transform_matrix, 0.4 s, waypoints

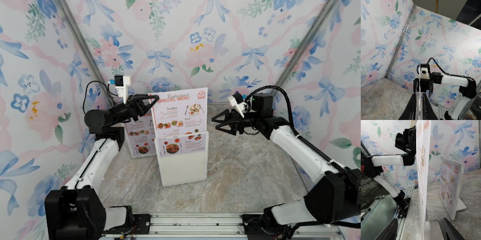R 310 -73 332, -10 99 -6, 93 7 -37, 59. L 329 162 448, 30 -92 26, -90 -17 41, 9. Camera -51 74 797, 63 0 -78, 0 -100 0
right matrix: 0.365 0.926 -0.097 0.310 0.087 0.070 0.994 -0.073 0.927 -0.371 -0.055 0.332; gripper: 0.059
left matrix: 0.331 -0.895 0.298 0.329 0.355 -0.174 -0.918 0.162 0.874 0.410 0.260 0.448; gripper: 0.009

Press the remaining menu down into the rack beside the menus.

right matrix: 0.365 0.925 -0.104 0.304 0.086 0.078 0.993 -0.074 0.927 -0.372 -0.052 0.334; gripper: 0.060
left matrix: 0.303 -0.913 0.272 0.302 0.304 -0.178 -0.936 0.159 0.903 0.366 0.224 0.404; gripper: 0.007
